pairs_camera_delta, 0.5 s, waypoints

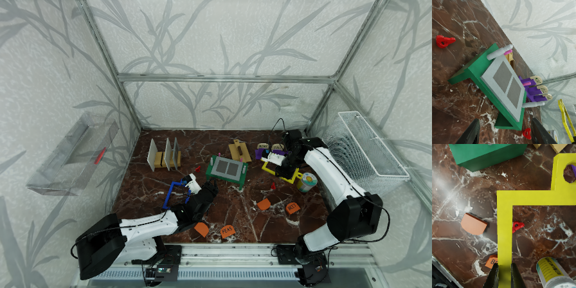R 285 137 805, -17 54 82, 56 -63 53, 12. L -26 178 805, 27 -46 85, 59 -62 -52, 52. Camera 886, 1 -64 -77

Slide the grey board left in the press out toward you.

R: position x=+97 y=+26 z=-2 rotation rx=+1.7 ry=+3.5 rz=+6.8 grip=-12 | L: position x=+46 y=+16 z=+50 rotation rx=+7.6 ry=+13.9 rz=-31.5 grip=+1
